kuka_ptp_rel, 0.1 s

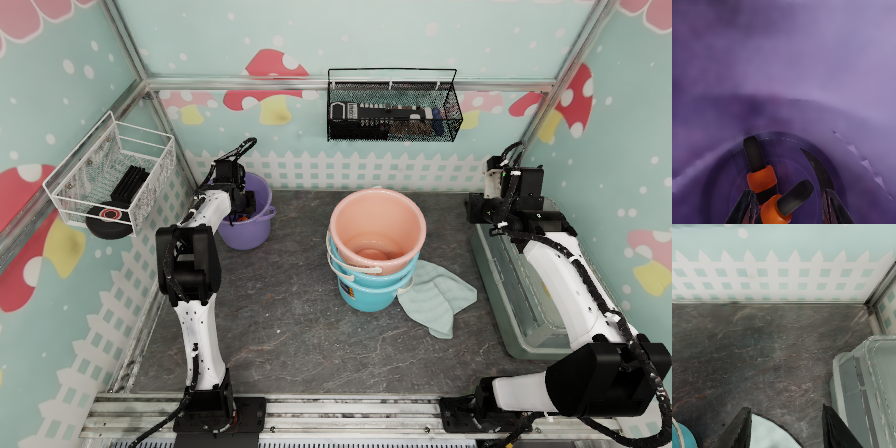R joints 0 80 78 -34 0 1, 415 -304 291, 81 -1 -58, 0 -100 1, 42. L joints 3 125 104 -31 1 -2, 570 337 105, 61 2 -79, 8 -100 4, 36. Camera -128 59 848, 64 -2 -77, 0 -100 2

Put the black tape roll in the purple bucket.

R: GRIP(42.0)
L: PTP_REL {A1 0.14, A2 -0.98, A3 3.65, A4 -5.14, A5 0.11, A6 0.39}
L: GRIP(36.9)
